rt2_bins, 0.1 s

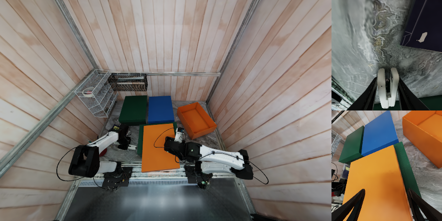R 170 -102 206, 74 23 -64, -5 -92 -39, 90. L 191 279 18, -1 -1 -100, 98 -21 -1, 38. Camera -118 -50 874, 64 -1 -77, -1 -100 0

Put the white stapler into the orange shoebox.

0 128 128 128 128 128 128 4 128 128 128 127 128 128 189
